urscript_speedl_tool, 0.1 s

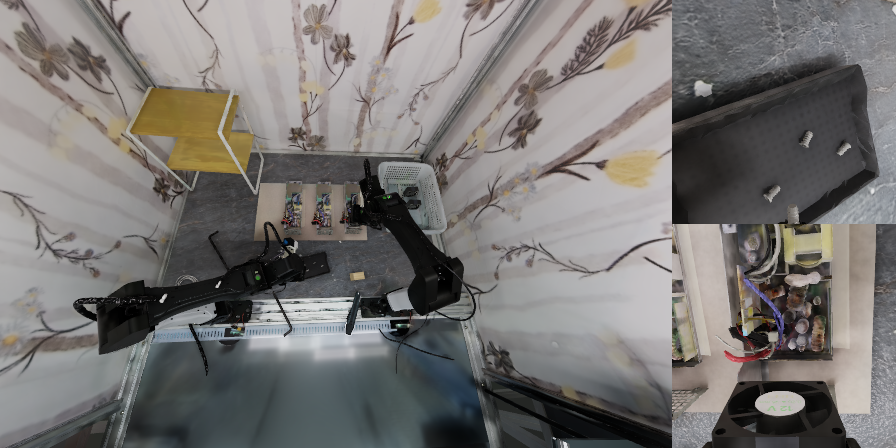R 151 729 330, -14 96 23, 99 15 -4, 54. L -58 788 144, 47 83 30, 88 -48 -2, 5. Camera 856, 8 92 39, 100 -8 0

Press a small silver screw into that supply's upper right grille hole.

speedl(in_tool([-0.007, 0.017, 0.021, 0.00, 0.00, 0.00]), a=5) # right
rq_move(139) # right
speedl(in_tool([0.000, 0.000, 0.000, 0.00, 0.00, 0.00]), a=5) # left
rq_move(251) # left
